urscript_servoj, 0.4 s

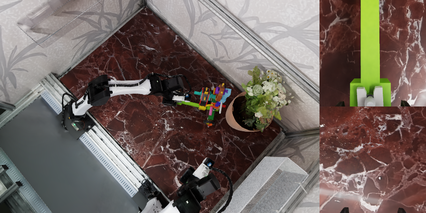R joints -11 62 68 -72 -9 -19, 231 -325 215, 41 7 -91, 16 -99 0, 46. L joints -33 130 105 -39 12 22, 436 -19 56, 25 -41 -88, -85 -53 1, 53. Camera 179 -152 1166, 15 15 -98, 71 -70 0
servoj([-0.1951, 1.0887, 1.1849, -1.2642, -0.1486, -0.3305]) # right
rq_move(130) # right
servoj([-0.5717, 2.2737, 1.8330, -0.6724, 0.2070, 0.3846]) # left
rq_move(110) # left

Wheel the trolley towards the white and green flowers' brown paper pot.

rq_move(131) # right
servoj([-0.5145, 2.0018, 1.6253, -0.7260, 0.2060, 0.3826]) # left
rq_move(108) # left
